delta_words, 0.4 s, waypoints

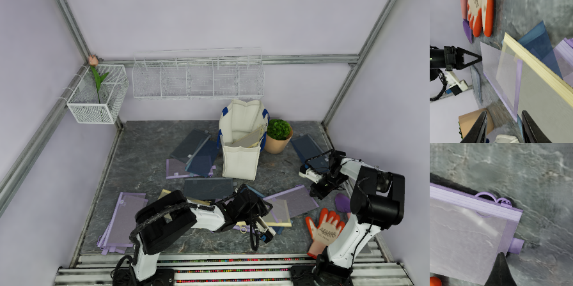R 430 884 427, -22 97 3, 78 16 60, 0. L 205 829 338, 78 54 31, -50 84 -19, 39. Camera 900, 0 78 63, 100 0 0

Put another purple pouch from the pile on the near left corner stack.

R left 1 down 11 near 4 tipaway 0 L right 7 down 25 away 8 tipaway 0 open 1
